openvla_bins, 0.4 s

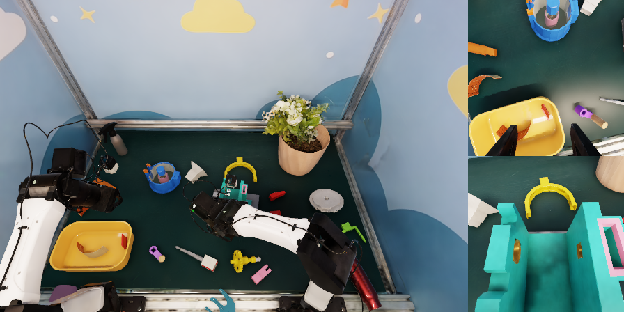R -11 165 860, 12 -11 99, 99 13 -11, 74. L -374 129 753, 9 25 96, 97 21 -15, 55. Camera 898, 0 -63 -77

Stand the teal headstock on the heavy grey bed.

128 128 126 128 128 128 233 128 128 128 128 128 128 147
